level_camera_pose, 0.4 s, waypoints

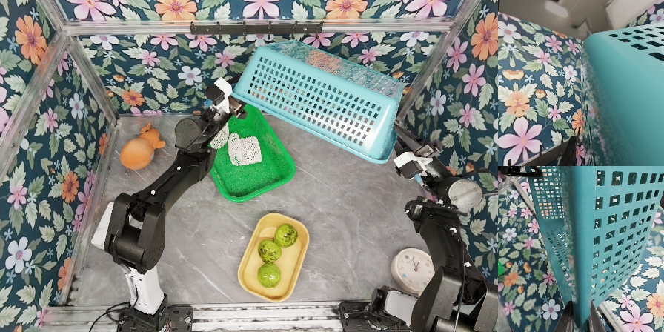R 335 561 440, -62 -30 72, 57 -81 15, 11. L 0 487 544, 64 -58 50, 73 27 -63, 14. Camera 965, 0 85 53, 100 0 0
R584640360438470572557419515011 L500622386564442550573527437014

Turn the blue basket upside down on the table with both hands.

R587626360438455564545412482000 L500617385558427536575529440012
